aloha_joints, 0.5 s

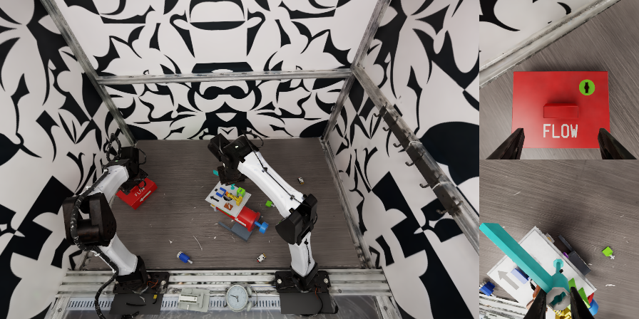R joints 43 111 125 -90 7 26, 305 -46 247, 26 8 -96, 27 -96 0, 21. L joints 8 101 75 -42 -22 -44, 385 420 107, 26 42 -87, 84 -54 0, 71. Camera -133 -87 921, 62 1 -78, 0 -100 -2
[0.138, 1.760, 1.314, -0.735, -0.382, -0.772, 0.79, 0.755, 1.937, 2.190, -1.572, 0.130, 0.460, 0.23]

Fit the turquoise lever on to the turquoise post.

[0.138, 1.757, 1.314, -0.738, -0.378, -0.772, 0.80, 0.752, 1.922, 2.151, -1.530, 0.131, 0.454, 0.00]
